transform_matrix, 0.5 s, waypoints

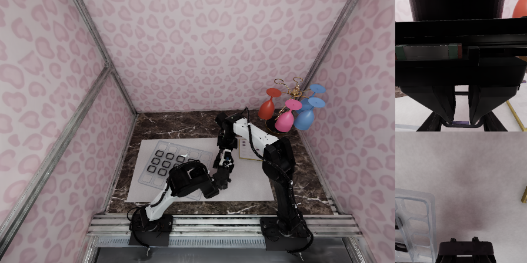R 353 -53 89, -5 11 -99, -12 -99 -11, 20. L 342 -53 92, 99 -13 -2, -13 -98 -13, 47. Camera -117 36 887, 60 6 -79, 4 -100 -5
right matrix: 0.991 -0.122 -0.052 0.353 -0.116 -0.987 0.113 -0.053 -0.066 -0.106 -0.992 0.089; gripper: 0.020
left matrix: 0.006 -0.134 0.991 0.342 -0.127 -0.983 -0.132 -0.053 0.992 -0.125 -0.023 0.092; gripper: 0.047

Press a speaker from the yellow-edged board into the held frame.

right matrix: 0.993 -0.119 -0.024 0.345 -0.115 -0.986 0.124 -0.055 -0.039 -0.120 -0.992 0.112; gripper: 0.021
left matrix: -0.007 -0.144 0.990 0.342 -0.112 -0.983 -0.143 -0.052 0.994 -0.111 -0.009 0.091; gripper: 0.004
